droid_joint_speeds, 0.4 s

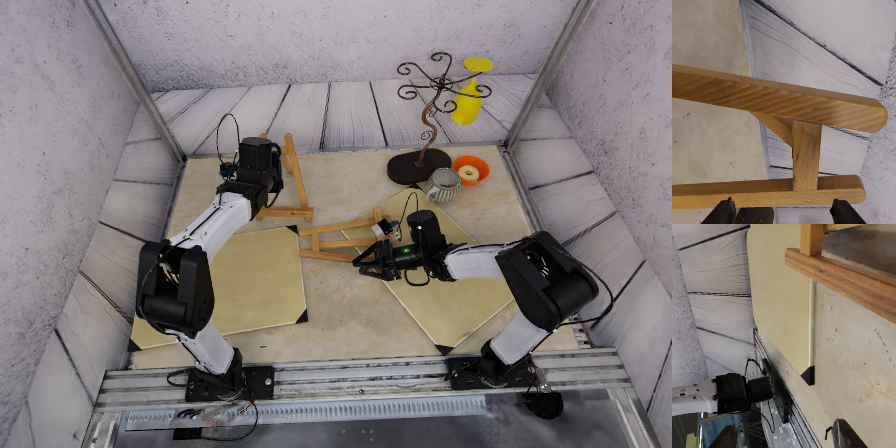R joints 28 95 35 22 -57 59, 245 -15 106, 0 94 -34, -2 -34 -94, 52. L joints -14 98 73 -6 -9 -95, 502 200 223, 87 -8 -49, 49 -5 87, 51. Camera -149 44 891, 56 0 -83, -4 -100 -2

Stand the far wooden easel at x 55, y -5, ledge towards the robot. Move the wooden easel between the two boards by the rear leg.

[0.00, 0.00, 0.00, 0.00, 0.00, 0.00, 0.44, 0.00, 0.00, 0.01, -0.01, 0.01, 0.01, 0.48]
